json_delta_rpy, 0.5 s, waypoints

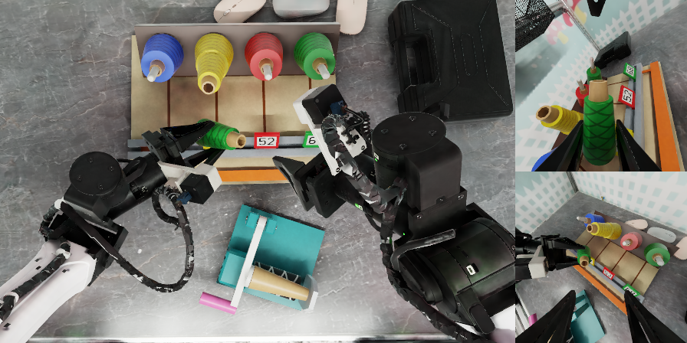R 358 -79 226, 48 55 -69, 63 -76 -16, 64. L 387 48 129, 55 -80 -23, -71 -30 -63, 41. Camera 278 -4 719, 10 -3 -99, 0 -100 3

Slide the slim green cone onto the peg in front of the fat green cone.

{"right": {"position": {"x": -1.3, "y": 6.2, "z": 4.8}, "rotation": {"roll": 1.3, "pitch": 0.0, "yaw": 1.1}, "grip": 0.69}, "left": {"position": {"x": 8.0, "y": -68.7, "z": 45.9}, "rotation": {"roll": -8.1, "pitch": -11.0, "yaw": -4.2}, "grip": 0.00}}
